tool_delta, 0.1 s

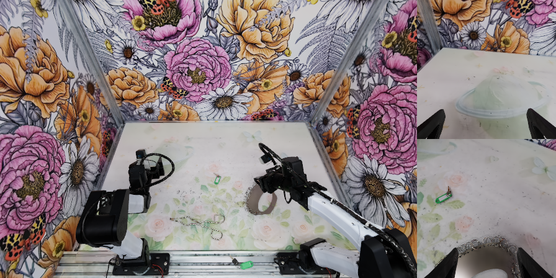R 229 764 443, -42 67 62, 83 0 56, 67. L -268 773 528, -6 27 96, 100 -6 7, 93. Camera 886, 0 76 65, 100 0 0

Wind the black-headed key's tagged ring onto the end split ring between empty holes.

R487469477508486490495 L500500500
